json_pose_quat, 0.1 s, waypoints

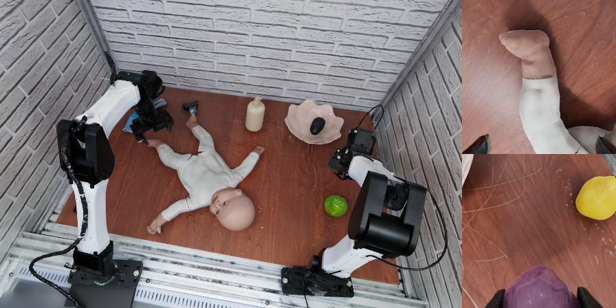R 368 -444 79, 48 -31 -82, -53 -85 1, 51. L 431 220 120, 3 -6 -100, 59 -81 7, 78. Camera -118 -47 846, 56 1 -83, 4 -100 2
{"right": {"position": [0.368, -0.444, 0.079], "rotation": [0.086, 0.917, -0.263, 0.288], "gripper": 0.051}, "left": {"position": [0.431, 0.220, 0.120], "rotation": [0.035, 0.951, 0.308, 0.003], "gripper": 0.078}}

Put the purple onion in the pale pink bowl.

{"right": {"position": [0.395, -0.430, 0.116], "rotation": [0.067, 0.934, -0.194, 0.293], "gripper": 0.044}, "left": {"position": [0.430, 0.218, 0.121], "rotation": [0.036, 0.951, 0.306, 0.001]}}
